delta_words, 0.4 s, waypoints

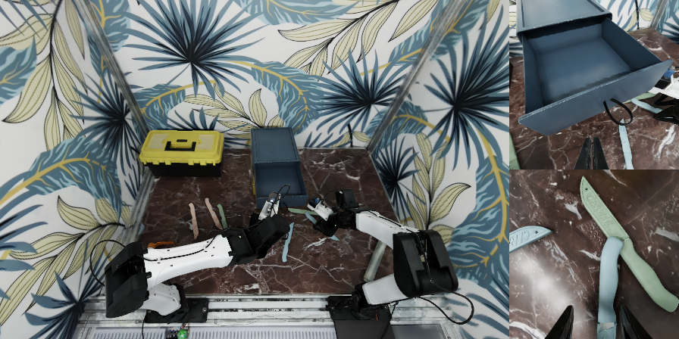R 273 868 404, -36 89 30, 68 3 73, 42. L 66 691 363, 29 49 82, 94 1 -34, 4. Camera 902, 1 78 62, 100 -1 0

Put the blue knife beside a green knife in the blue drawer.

R right 2 down 18 away 11 tipaway 1 cw 2 tipright 1 open 1 L open 1
